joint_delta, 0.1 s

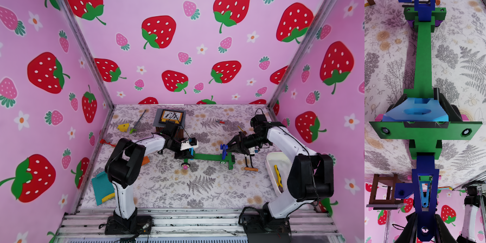R joints 2 93 69 -60 -49 99, 305 -167 155, 7 76 -65, -100 9 -1, 24. L joints -26 110 67 -20 45 58, 322 14 70, -5 -76 -64, -100 8 -2, 40. Camera -122 61 885, 64 0 -77, -1 -100 -1

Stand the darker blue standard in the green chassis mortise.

R495499497504497497476 L500500500500500500460
